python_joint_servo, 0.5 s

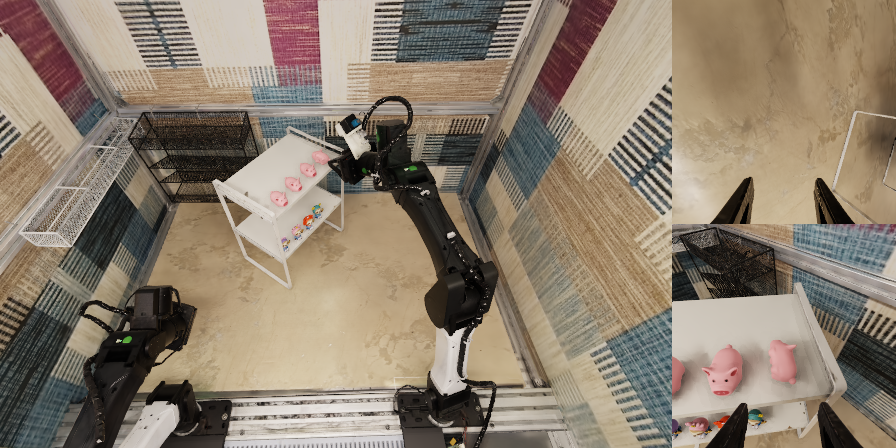R joints 17 111 121 -33 -27 -12, 514 -80 380, 66 66 -36, 71 -70 0, 51. L joints 0 39 34 -49 -5 -74, 205 319 133, 56 8 -83, 81 -27 52, 42. Camera -117 -60 898, 63 -1 -78, -3 -100 -1
right.servo_j([0.288, 1.940, 2.106, -0.573, -0.471, -0.206])
right.gripper.move(0.051)
left.servo_j([-0.007, 0.683, 0.588, -0.861, -0.087, -1.292])
left.gripper.move(0.042)

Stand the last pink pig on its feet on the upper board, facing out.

right.servo_j([0.296, 1.969, 2.126, -0.586, -0.452, -0.199])
right.gripper.move(0.050)
left.servo_j([-0.010, 0.680, 0.589, -0.823, -0.136, -1.278])
left.gripper.move(0.043)
